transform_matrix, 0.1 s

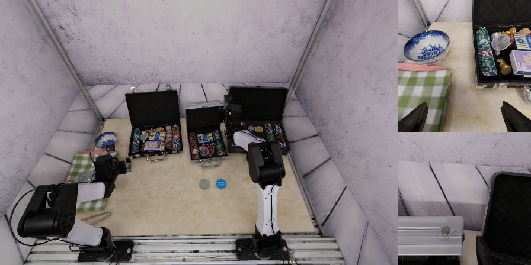R 624 -194 206, 96 14 -23, 15 -99 0, 32. L 379 339 89, 86 14 -48, 13 -99 -5, 89. Camera -133 -58 884, 65 0 -76, -1 -100 0
right matrix: 0.223 0.147 0.964 0.624 0.036 -0.989 0.143 -0.194 0.974 0.002 -0.226 0.206; gripper: 0.032
left matrix: 0.488 0.133 0.863 0.379 0.017 -0.990 0.142 0.339 0.873 -0.055 -0.485 0.089; gripper: 0.089

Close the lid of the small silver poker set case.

right matrix: 0.232 0.147 0.962 0.623 0.036 -0.989 0.143 -0.193 0.972 0.001 -0.234 0.203; gripper: 0.026
left matrix: 0.487 0.133 0.863 0.380 0.017 -0.990 0.142 0.339 0.873 -0.054 -0.484 0.090
